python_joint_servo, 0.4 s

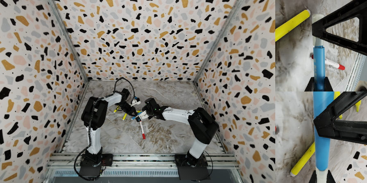R joints 42 102 58 -6 2 -88, 334 -7 78, 50 41 -77, 59 49 64, 14. L joints -22 115 77 -51 44 20, 295 57 78, -24 -65 -72, -60 -49 64, 14. Camera -133 53 875, 64 -1 -77, 0 -100 1
right.servo_j([0.734, 1.781, 1.009, -0.108, 0.031, -1.536])
right.gripper.move(0.014)
left.servo_j([-0.391, 2.002, 1.348, -0.890, 0.760, 0.353])
left.gripper.move(0.014)

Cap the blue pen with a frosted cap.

right.servo_j([0.764, 1.785, 1.011, -0.100, 0.001, -1.526])
right.gripper.move(0.000)
left.servo_j([-0.392, 2.002, 1.360, -0.852, 0.771, 0.340])
left.gripper.move(0.000)
